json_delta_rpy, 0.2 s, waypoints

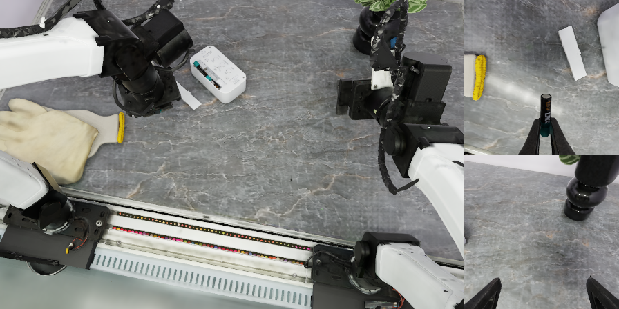R 328 -249 144, 79 20 -58, 24 -97 0, 91. L 240 142 92, 20 0 -98, 48 -87 10, 9. Camera -104 -73 710, 39 8 -92, 18 -98 -1

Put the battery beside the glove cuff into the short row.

{"right": {"position": {"x": 0.2, "y": 0.0, "z": 0.2}, "rotation": {"roll": 0.0, "pitch": -0.1, "yaw": 0.0}}, "left": {"position": {"x": 33.9, "y": -36.2, "z": 11.4}, "rotation": {"roll": -2.1, "pitch": 12.8, "yaw": 7.3}, "grip": 0.00}}
